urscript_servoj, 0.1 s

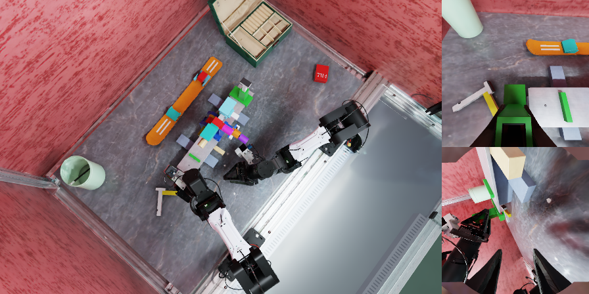R joints 69 107 44 37 14 111, 210 122 71, 54 72 -43, -44 -20 -88, 47. L joints -16 77 39 -9 -14 -16, 349 242 95, 70 5 -71, 7 -100 0, 26. Camera 149 255 1323, 13 -16 -98, -77 -64 0
servoj([1.2093, 1.8606, 0.7652, 0.6374, 0.2425, 1.9448]) # right
rq_move(122) # right
servoj([-0.2770, 1.3478, 0.6864, -0.1641, -0.2389, -0.2775]) # left
rq_move(182) # left

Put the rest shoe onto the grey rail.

servoj([1.1911, 1.8851, 0.7837, 0.6294, 0.2769, 1.9730]) # right
servoj([-0.2801, 1.3318, 0.6845, -0.1633, -0.2429, -0.2802]) # left
rq_move(255) # left
